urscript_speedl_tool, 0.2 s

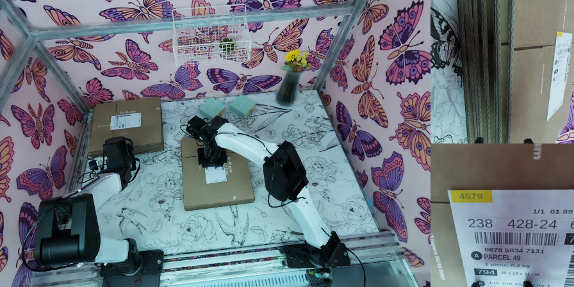R -36 809 402, -8 100 -2, 99 8 12, 32. L -372 780 456, -30 62 72, -11 -78 62, 30. Camera 876, -2 85 53, 100 3 0

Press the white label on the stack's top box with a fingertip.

speedl(in_tool([-0.002, -0.004, -0.055, 0.00, 0.00, 0.00]), a=5) # right
rq_move(169) # right
speedl(in_tool([-0.016, -0.003, -0.009, -0.06, -0.17, 0.05]), a=5) # left
rq_move(127) # left
